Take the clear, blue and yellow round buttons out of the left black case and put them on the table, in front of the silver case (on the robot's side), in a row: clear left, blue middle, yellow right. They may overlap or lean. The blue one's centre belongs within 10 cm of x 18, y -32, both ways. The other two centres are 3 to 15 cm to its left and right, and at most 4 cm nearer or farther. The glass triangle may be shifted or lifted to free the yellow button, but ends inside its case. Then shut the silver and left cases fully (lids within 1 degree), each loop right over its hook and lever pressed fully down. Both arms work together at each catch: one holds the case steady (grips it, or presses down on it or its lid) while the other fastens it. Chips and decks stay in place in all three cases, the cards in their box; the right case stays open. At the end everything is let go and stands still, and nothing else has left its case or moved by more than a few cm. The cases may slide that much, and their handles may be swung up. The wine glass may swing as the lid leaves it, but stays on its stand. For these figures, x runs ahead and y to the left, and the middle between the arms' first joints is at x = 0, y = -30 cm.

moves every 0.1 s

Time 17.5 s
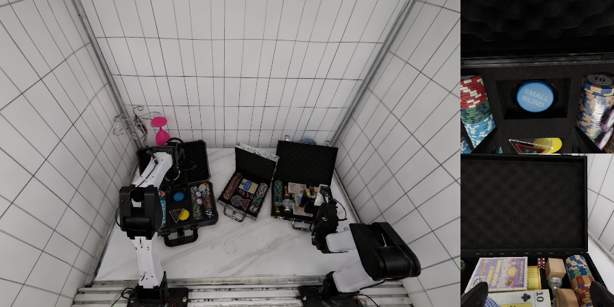C547 R603696371522521595598494479093 L446698371499600501598501520065

L498498504
L498498503
L498499503
L498499503
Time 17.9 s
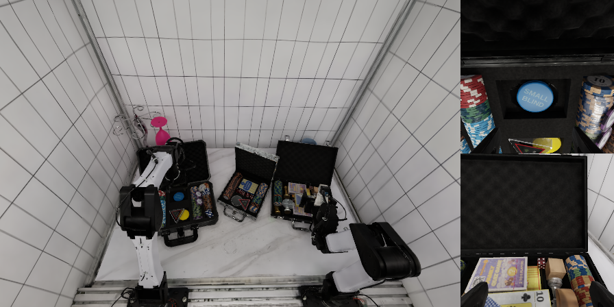C547 R603696371522521595598494479093 L446698371499600501598501521065

L498499503
L499499502
hold
hold
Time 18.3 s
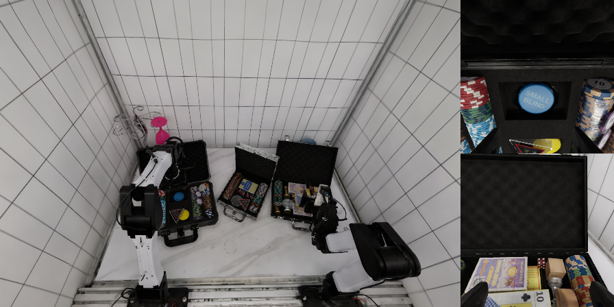C547 R603696371522521595598494479093 L445698372499600501598501522065

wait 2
L500512500
L500522500
L500525500
L500526502
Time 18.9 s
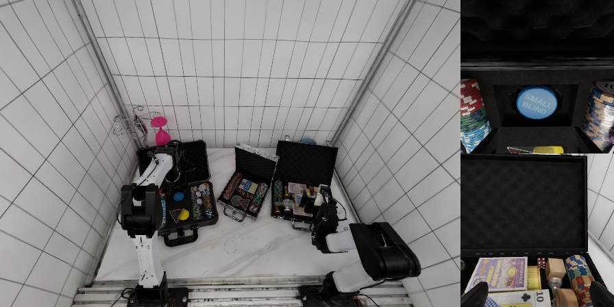C547 R603696371522521595598494479093 L445702371499600499598501522065

L500522505
L500520504
L500516503
L500514503
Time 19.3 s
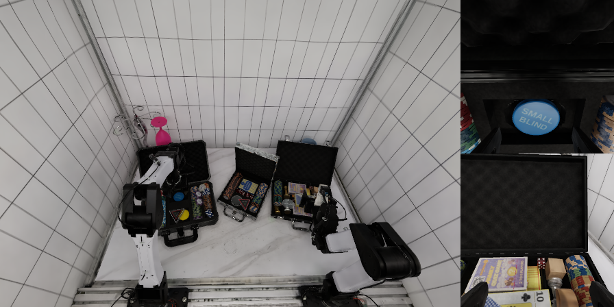C547 R603696371522521595598494479093 L446707371499600499598501522065

L499513502
L499514501
L500515500
L500515501
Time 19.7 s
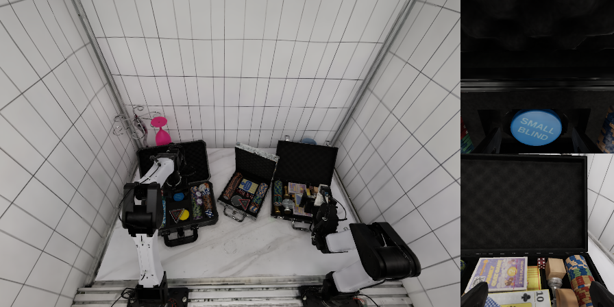C547 R603696371522521595598494479093 L445710372499600500598500522065

L500512500
L500509500
L500506500
L500505500
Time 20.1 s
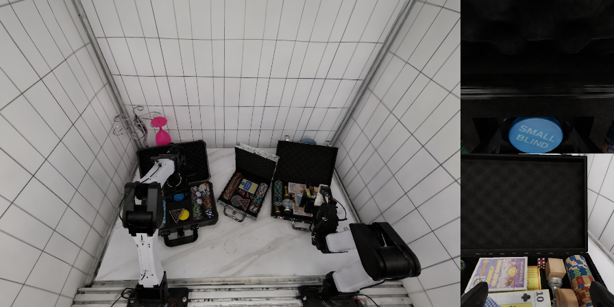C547 R603696371522521595598494479093 L445711372499600501598500522065

L500505499
L500505499
L500503500
L500502499
L500502499
